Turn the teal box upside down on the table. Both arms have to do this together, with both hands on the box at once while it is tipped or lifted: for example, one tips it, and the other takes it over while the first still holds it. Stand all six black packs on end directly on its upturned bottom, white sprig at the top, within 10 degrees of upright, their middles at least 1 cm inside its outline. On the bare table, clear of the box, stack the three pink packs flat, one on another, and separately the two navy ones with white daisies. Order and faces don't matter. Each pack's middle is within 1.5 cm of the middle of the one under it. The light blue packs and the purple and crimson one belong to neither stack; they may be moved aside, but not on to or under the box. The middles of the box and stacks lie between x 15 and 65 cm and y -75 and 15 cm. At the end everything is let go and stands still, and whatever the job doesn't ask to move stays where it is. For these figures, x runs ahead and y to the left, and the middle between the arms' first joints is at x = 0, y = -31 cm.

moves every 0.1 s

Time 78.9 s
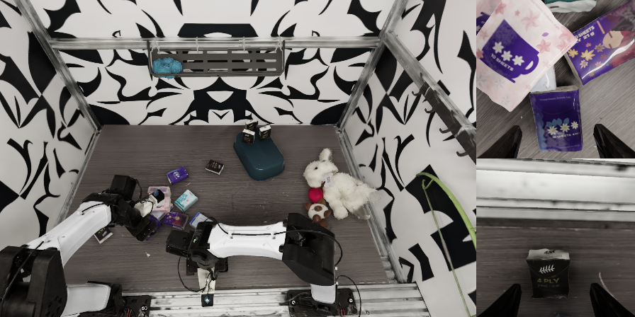C552 R482710303497600503400497493066 L429710337517597519574500432072

R507500497499500496500 L500498496
R504499499 L500498499
hold
hold
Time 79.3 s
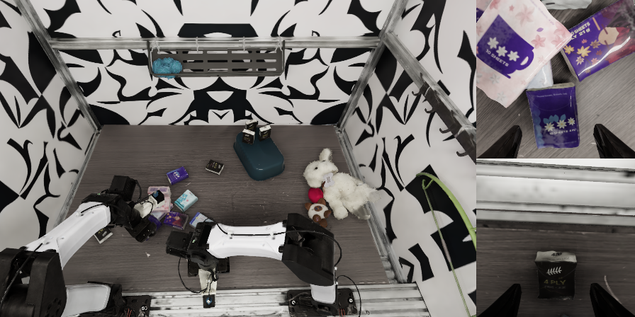C552 R484710302500600503400501492066 L429710336517597518573500432072

hold
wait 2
L499501503501497500500
L499503505501495500500
R496506502500502501500 L499509508501493500500
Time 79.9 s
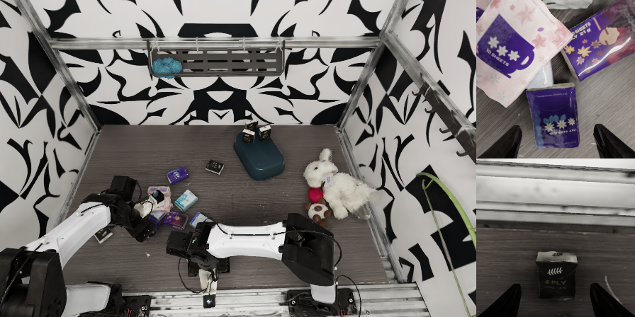C552 R484710302501600502400501492066 L429710336517597518574499433072

R494512502501505501500 L500514512502491500500
R493517502501507501500 L500517509501492500500
R495519502501508501500 L500517505501494500500
R498516501501507501500 L500514504502496501500
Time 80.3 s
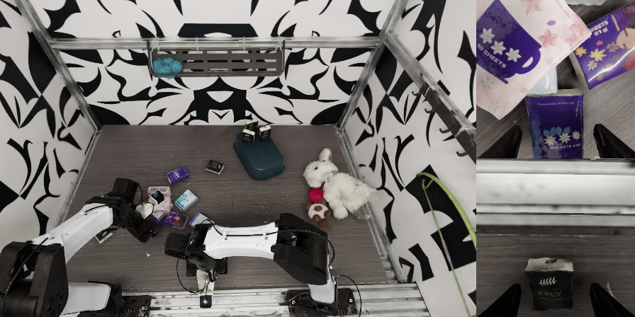C552 R482714302501600503400501496066 L429714337517597518578498437072

R503514499501505501500 L500512504502497501500
R504511499500503500500 L500509505
R504509499 L500508504
R502506499500502501495 L500506503501499502495
